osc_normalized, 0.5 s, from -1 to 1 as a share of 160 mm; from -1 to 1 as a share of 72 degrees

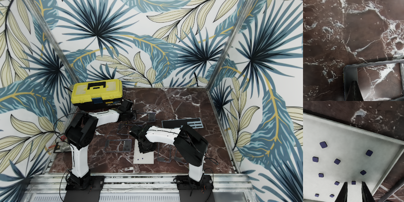R 174 -40 21, -1 0 -100, 26 -97 0, 21. L 433 68 19, 49 -27 -83, -5 -96 29, 0. Camera -110 -61 878, 62 -1 -78, -1 -100 0

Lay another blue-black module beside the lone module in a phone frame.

[-0.014, -0.018, -0.067, -0.023, 0.018, 0.000, 0.55, -0.005, -0.003, 0.000, 0.000, 0.000, 0.000, 1.00]
